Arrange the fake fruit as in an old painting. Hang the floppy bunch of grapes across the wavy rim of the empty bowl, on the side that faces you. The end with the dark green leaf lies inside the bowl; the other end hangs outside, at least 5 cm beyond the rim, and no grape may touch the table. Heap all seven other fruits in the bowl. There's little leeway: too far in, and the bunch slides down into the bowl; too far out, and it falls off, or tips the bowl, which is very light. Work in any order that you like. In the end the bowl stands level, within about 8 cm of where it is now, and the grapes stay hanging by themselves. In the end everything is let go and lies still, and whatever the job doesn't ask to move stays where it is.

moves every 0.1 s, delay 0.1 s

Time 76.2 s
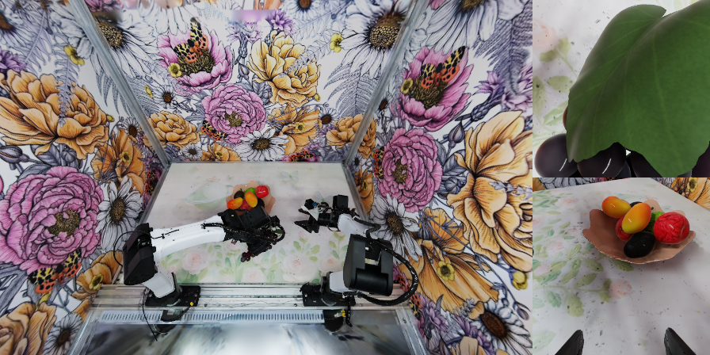C550 R535691352415540535538501592063 L497689326531595508565485426062

L465486535484452517490
L465488535486452517490
L467486535488452516490
L466486537490452516490
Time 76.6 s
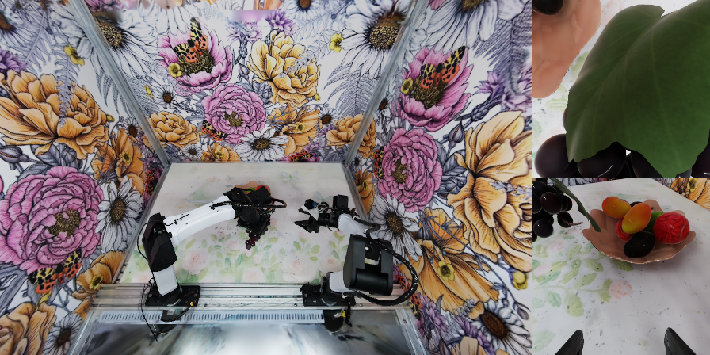C550 R535691352415540535538501592063 L494686339517598507591487461062

L465486538492452516490
L465502536494465514490
L465518532495478511490
L471533516496489509490
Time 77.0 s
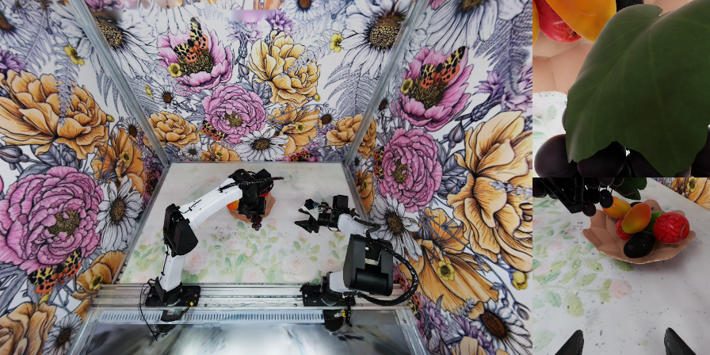C550 R535691352415540535538501592063 L488688356505600506600495500062

L481539507498495507490
L491536500499499505490
L497528501
L500517504
